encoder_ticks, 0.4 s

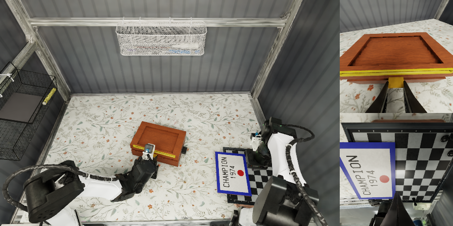R joints -24 79 63 -74 0 -16, 204 -390 128, -1 0 -100, -12 -99 0, 0. L joints -58 97 33 29 -36 -21, 285 27 68, 84 -26 -47, -31 -95 -2, 30. Camera -122 -49 882, 63 -1 -77, -2 -100 0
1779,2952,2765,1207,2051,1866,0,1385,3146,2422,2378,1642,1812,30

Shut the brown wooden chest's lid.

1779,2952,2765,1207,2051,1866,0,1390,3151,2398,2380,1675,1791,24
